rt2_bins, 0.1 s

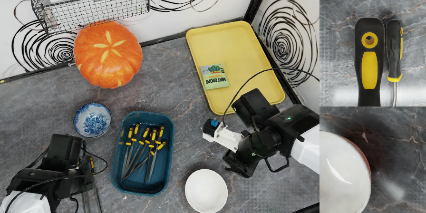R 220 -213 121, -1 31 -95, 55 -79 -26, 25. L 314 177 72, 21 2 -98, -3 -100 -2, 3. Camera 148 -3 754, 41 -13 -90, -31 -95 0

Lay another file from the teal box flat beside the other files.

0 128 128 128 128 128 128 178 127 132 125 128 128 130 255
